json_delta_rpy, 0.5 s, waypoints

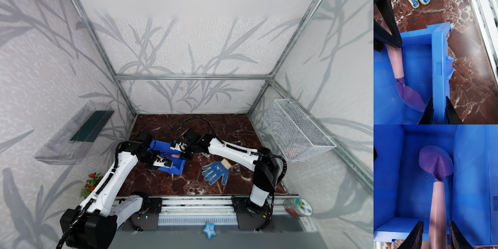R 245 94 133, 4 55 -84, 97 -21 -9, 35. L 181 201 157, 4 -43 -90, -95 26 -16, 11. Camera -45 62 789, 64 0 -77, -1 -100 0

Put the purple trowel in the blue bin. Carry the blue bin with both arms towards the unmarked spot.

{"right": {"position": {"x": 21.0, "y": -4.8, "z": 55.8}, "rotation": {"roll": -1.5, "pitch": 0.7, "yaw": -0.2}, "grip": 0.49}, "left": {"position": {"x": -0.2, "y": 0.6, "z": 0.2}, "rotation": {"roll": -0.1, "pitch": -0.4, "yaw": 0.7}, "grip": 0.00}}
